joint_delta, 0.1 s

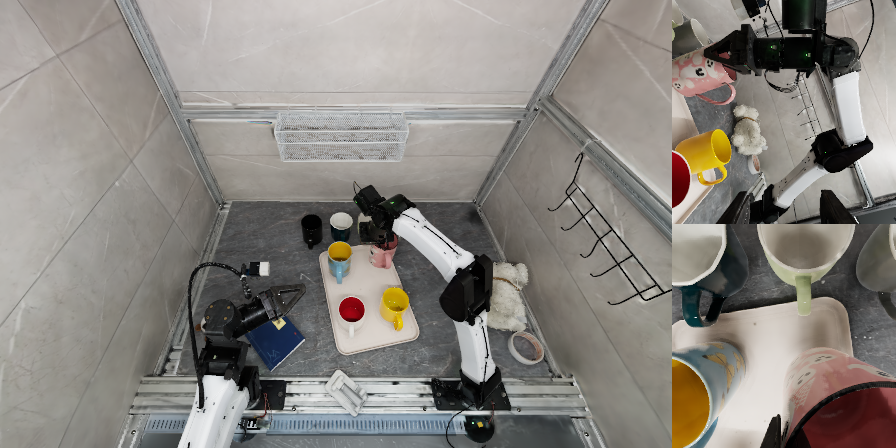R joints 35 123 122 -71 11 30, 414 -52 172, 35 4 -94, 5 -100 -2, 7. L joints -3 24 17 11 57 -73, 184 154 273, 49 -87 5, -31 -12 94, 43. Camera -116 68 891, 64 0 -77, 0 -100 0

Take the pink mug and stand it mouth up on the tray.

R504515498514532525493 L500500500500500500499
